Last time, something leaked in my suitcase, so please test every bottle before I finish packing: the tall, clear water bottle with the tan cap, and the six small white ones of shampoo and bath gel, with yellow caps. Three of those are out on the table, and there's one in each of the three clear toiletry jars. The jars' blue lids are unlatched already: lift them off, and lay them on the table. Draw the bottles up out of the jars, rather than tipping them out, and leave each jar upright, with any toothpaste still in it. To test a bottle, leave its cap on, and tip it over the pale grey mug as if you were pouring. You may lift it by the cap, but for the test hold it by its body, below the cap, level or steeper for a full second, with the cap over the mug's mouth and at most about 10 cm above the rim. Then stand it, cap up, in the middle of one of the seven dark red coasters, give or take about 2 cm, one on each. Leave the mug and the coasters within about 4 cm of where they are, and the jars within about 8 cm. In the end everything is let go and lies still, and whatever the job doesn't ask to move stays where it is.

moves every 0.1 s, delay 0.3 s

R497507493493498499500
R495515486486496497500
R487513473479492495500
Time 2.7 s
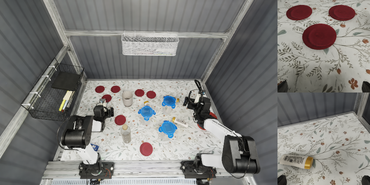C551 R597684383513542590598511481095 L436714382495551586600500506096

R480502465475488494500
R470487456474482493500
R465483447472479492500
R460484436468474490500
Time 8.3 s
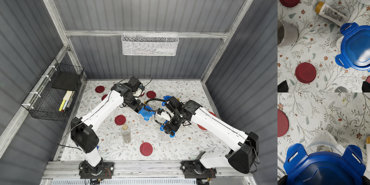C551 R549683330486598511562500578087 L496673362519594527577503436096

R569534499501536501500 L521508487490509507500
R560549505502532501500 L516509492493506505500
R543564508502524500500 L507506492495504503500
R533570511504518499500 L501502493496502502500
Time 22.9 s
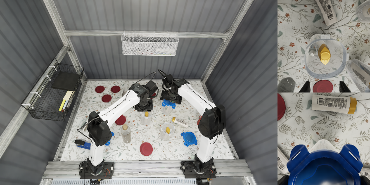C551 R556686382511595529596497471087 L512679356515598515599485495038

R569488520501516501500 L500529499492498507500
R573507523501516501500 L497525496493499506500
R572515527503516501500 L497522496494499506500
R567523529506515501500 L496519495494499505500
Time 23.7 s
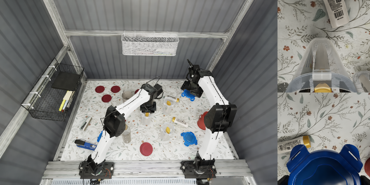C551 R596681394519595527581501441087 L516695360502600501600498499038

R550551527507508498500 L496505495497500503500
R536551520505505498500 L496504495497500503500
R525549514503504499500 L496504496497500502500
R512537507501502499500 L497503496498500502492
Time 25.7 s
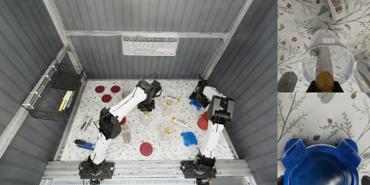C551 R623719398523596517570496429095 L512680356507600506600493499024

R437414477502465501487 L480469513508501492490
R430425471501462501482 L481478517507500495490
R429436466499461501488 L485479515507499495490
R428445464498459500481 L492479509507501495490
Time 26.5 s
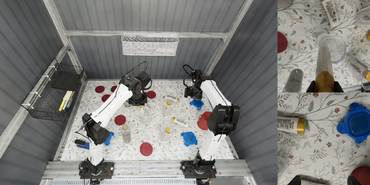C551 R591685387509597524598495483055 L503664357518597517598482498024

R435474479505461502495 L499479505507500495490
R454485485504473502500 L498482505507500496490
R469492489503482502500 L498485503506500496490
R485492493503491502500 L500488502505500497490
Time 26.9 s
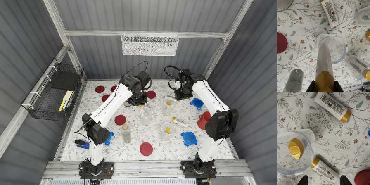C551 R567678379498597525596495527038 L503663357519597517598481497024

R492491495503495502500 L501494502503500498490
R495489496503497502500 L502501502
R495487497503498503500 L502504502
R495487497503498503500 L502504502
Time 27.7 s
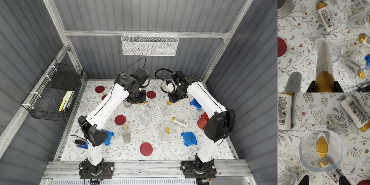C551 R558678376493597524589495545037 L503657358524594523597477496024

R499497500 L501504500
L500504500
L500504500
R500502501 L500504500
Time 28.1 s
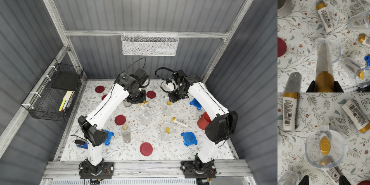C551 R557675375491596526588495546037 L503657358524594524597477496024

L500503500
hold
hold
hold
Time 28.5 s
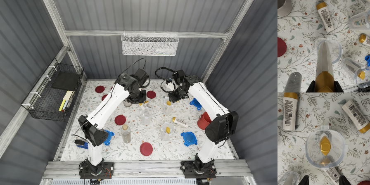C551 R557675375491596527588495546037 L503658358523594523597477496024

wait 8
R502504499496499498500 L491501500502505506490
R502508497492499496500 L482502501504509512490
R501515502487498494500 L475511509505520520490
R500520505484497493500 L470520517505528526490
R500526508484497493500 L473538530499537526490
R501530507485497494500 L477553538494543523490
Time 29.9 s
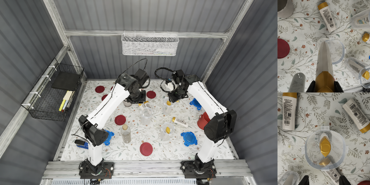C551 R557676376492597523588496547037 L502659358520595523598482490024

R502529502488498495500 L478561537488542516490
R503526499491499496500 L478560532487539509490
R504522496492499497500 L481548522489529503490
R505522495492499497500 L484541513492520499490
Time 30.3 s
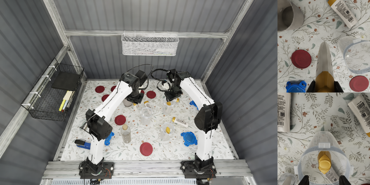C551 R555686381497599511587498549037 L494674367503599515591503459024

R505520494493499497500 L491532503495511499490
R505518494493499497500 L497527499497506498490
R505512494494499498500 L501516498498503498490
R504508495496500498500 L501508498
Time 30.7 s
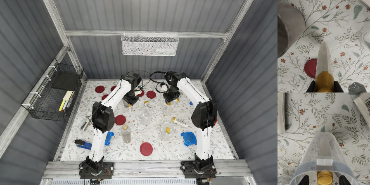C551 R555692382499600505587499549037 L486692374498600502578503437024

R504505496497500498500 L501501499500500498509
R504504496497500498500 L501501498
R505504496497500498500 L501500499499500498514
R505504496497500498500 L501500499499500498507
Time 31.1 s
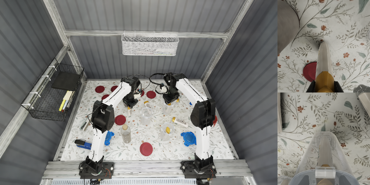C551 R555695382500600502587499550037 L485698373497600499576501435024

R504503496497500499493 L501500498499500498518
R503502496497499499493 L501499497499500499513
R502501496498499499483 L505499506504500495509
R502500497499499499487 L510498517510500492500
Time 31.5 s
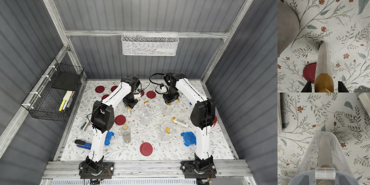C551 R555695382500600502587499550036 L485698374498600499576501434037

R501499499500500500488 L513496522517500487500
R501498499499500500489 L514490525524501483500
R502493496498500500489 L514482523529501479500
R503488493 L515476526533501476500
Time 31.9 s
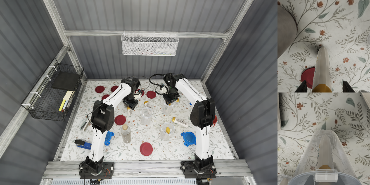C551 R555696381501600500587500550025 L486702375501600500576500435047

R502474494501500500490 L516476526534501475500
R501461497504500501490 L516478526535501474500
R501445498510500504490 L515479525535502474500
R502435496515500506490 L515476524535502474500
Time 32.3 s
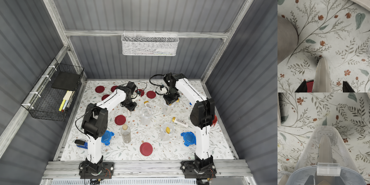C551 R556695379502600497586500550025 L486704375516597518576500435047

R504428489519500507490 L514472525536502474500
R505419486524500508490 L514469524536502475500
R510424486523499508490 L513469522535501476500
R514436487520499507490 L512468520534501476500
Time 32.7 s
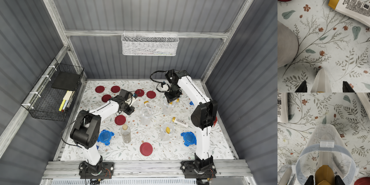C551 R556684378500600502586499551025 L486707375535585539576499435047

R520458494513499505490 L510471517530501479500
R524474499508500503490 L508472515526501481500
R521484502505500503490 L506482511518500487500
R515486502505501503490 L503495504509500492500
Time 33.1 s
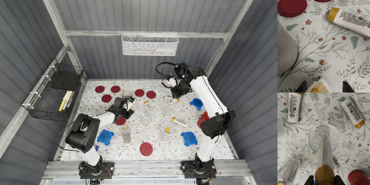C551 R560663373493597522586495551025 L487711375549567555575499434047

R506486501506500503490 L503498503504500495500
R500486500506499503490 L503495504503500496500
R498486500506499503490 L504490507504500496496
R498486500506499504490 L503489507505500496500
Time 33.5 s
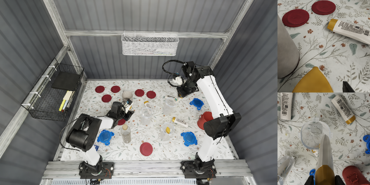C551 R567661373494597523587494549025 L487711374555556562575500434047

R498485500506500504490 L503490507504500496493
R498486500506500504490 L502491505504500497495
R498487500506500503490 L502495503502500498488
R498490501505500502490 L501497502501500499490
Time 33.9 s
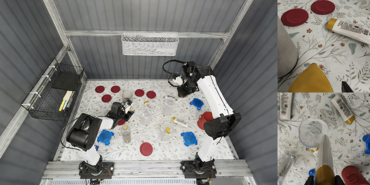C551 R567661373493597523587494550025 L487711375556555563575499434043

R498495504503500501490 L501499501500500500483
R498500505 L500500500500500500487
R499502504 L500500500500500501489
R499502504 L500499500500500501489
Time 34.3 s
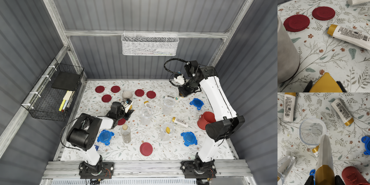C551 R567657372491596527587494550025 L488709376557552564575499434028

R499502503 L500499500500500501490
R499502502
R499502502
R500502502
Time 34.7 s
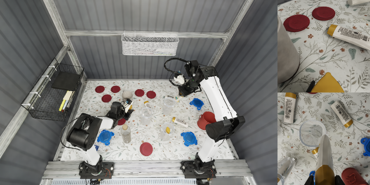C551 R567657373491595528587494549025 L488709376557552564575499434025

R500502501
hold
hold
hold
R508503499498506499490 L498500497497499502490
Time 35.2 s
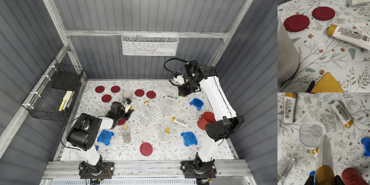C551 R567657373491596528587494550025 L488709376557552564575499434025

R516506497496511499490 L495500493495499504490
R528523498491521498490 L488490488496499512490
R538539498485528498490 L482480485497499518490
R537564502480530498490 L473464487503501530490
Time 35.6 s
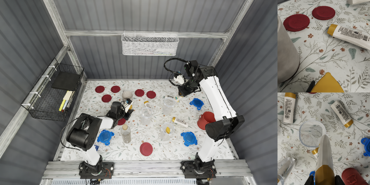C551 R567657373491596528587494548025 L487709376556553563576498435025

R532579508480530498490 L467452491509503539490
R523579509484523498490 L464450499512506549490
R517572509489517498490 L461454505512508557490
R511551504494511498490 L462465516510509563490
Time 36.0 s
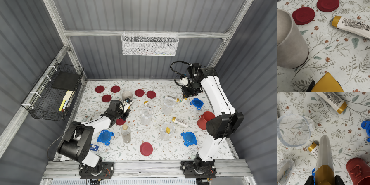C551 R578672375497599512597500522025 L480698372542563565575517435025

R508538499497506498490 L462471524509509566490
R506525494497504498490 L466480533505510568490
R506518490496502498490 L469488539502509569490
R506510491496502498508 L474492544498508568490
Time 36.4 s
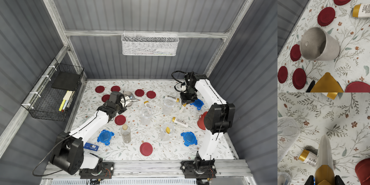C551 R582690377499600502599501510025 L473683376517567572552556436025

R506507491496502498500 L477490546496507566490
R505505491496502498514 L486488546495506559490
R505505490496502498506 L492488545494505552490
R505505490496501498517 L499490535496503537490
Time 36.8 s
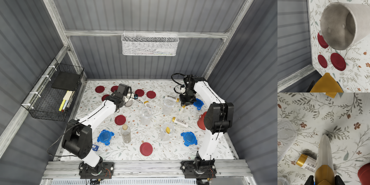C551 R582695376499600502600501509025 L467680389482565574500575434025

R505505490496501498512 L504493527499501524490
R503504504505501499508 L502495514500500513490
R501502519515501500500 L501495507501499507490
R500498527526501502500 L499497503501499504490
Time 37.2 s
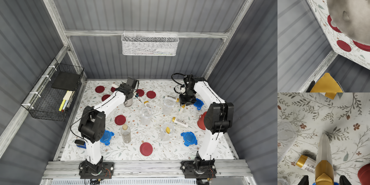C551 R582695377499600502600501509042 L466678403459555573463563432025

R499490531536500503500 L499498503502498503490
R499482530543500504500 L500499503502498502490
R498479531548500504500 L500499503502498502490
R497479531549500504500 L501499503
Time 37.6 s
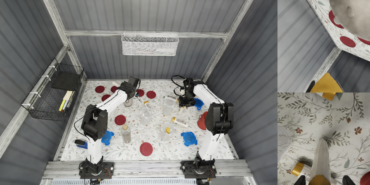C551 R583701377499600509600500508046 L466678405456553573457559432025

R497479531549500504500 L502500503
R497476530548499504500 L502500502
R497473529548499504500 L501499502
R497471527546499504500 L500498501
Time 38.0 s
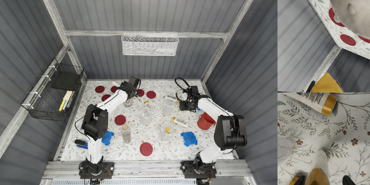C551 R583703376497591542600500507046 L466677405454551573457559431025

R497469524545499503500 L500498501
R497471520540499503500 L500498501
R498473516535499502500
R498483511524499502500
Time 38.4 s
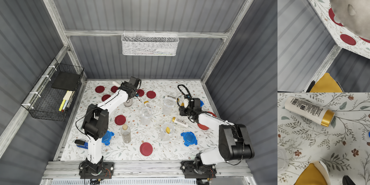C551 R583707376496573569600500506046 L466678405454551573457558431025

R498496505513499501500
R498496504508499500500
R498492505507499500500
R498487507507499500500
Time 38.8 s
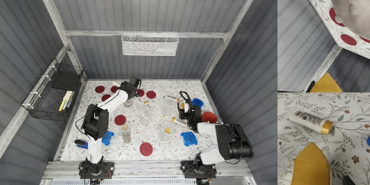C551 R583709376495557582600500506046 L466677406454551573457559432025

R498487507506499500500
R498489506506499500492
R498489506506499500492
R498490505505499500486
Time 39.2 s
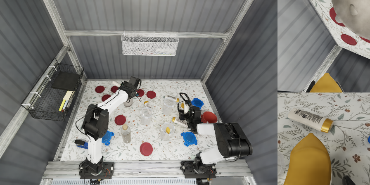C551 R584711376495556583600500506046 L466677406454551573457559432025

R498493503503499500490
R499496502502499500483
R499497501501499500488
R499497500501499500488
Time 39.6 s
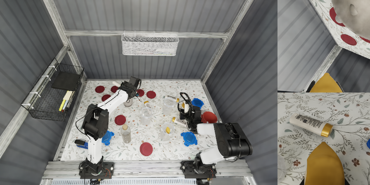C551 R583709377495553585600500506032 L466677406454551573457559432025

R499497500501499500488
R499497500501499500489
R499497500
R500497501
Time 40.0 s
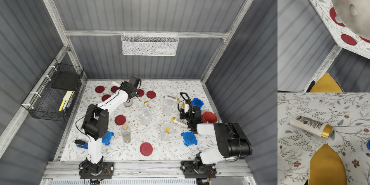C551 R583708377495552585600500507025 L466677406454551573457559432025

R500497501
R500498501
R501497501
R501498501
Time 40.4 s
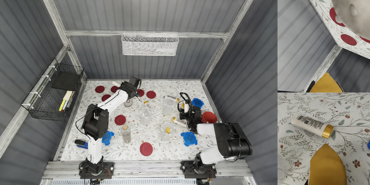C551 R583708377494552585600500507025 L466677406454551573457559432025

R501498501
hold
hold
R502500497497500498490 L501502503504497490490
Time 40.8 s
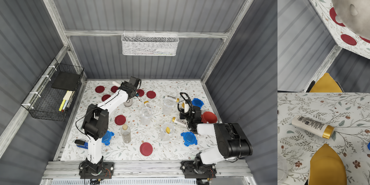C551 R583708377494552585600500508025 L466677406454551573457559432025

R503500494494500496490 L501503506508494480490
R503484498493498489490 L493505514515486465490
R504469505494495482490 L483505521520479454490
R496447521498489471490 L465507530524472446490
R489436530501485462490 L456508535526467441490
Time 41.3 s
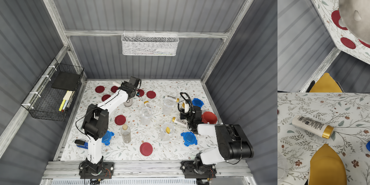C551 R583707376494553585600498508025 L468678406457552574465566433025

R469441535501479454490 L451510540528465440490
R457449535501476448490 L450514543529464441490
R443466533501475446490 L449519545529465441490
R436480532501475444490 L448522546530465441490
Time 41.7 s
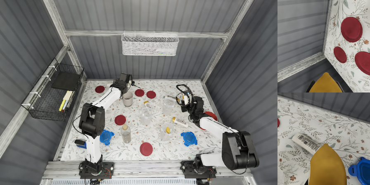C551 R581686385497548588594472518025 L455678414461556574521583449025

R429492527501476445490 L446522548532466441490
R426495526503477446490 L446521549534467441490
R423498523505478449490 L450528546533472445490
R421501521506479450490 L454534542531475450490
